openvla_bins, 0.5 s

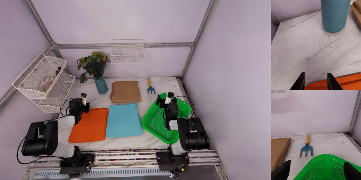R 228 51 879, 0 -70 71, 100 6 6, 92. L -400 108 923, -5 -30 95, 97 19 11, 37. Camera 864, 0 -65 -76

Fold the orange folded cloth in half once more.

128 128 128 128 128 128 254 137 125 124 88 143 186 99
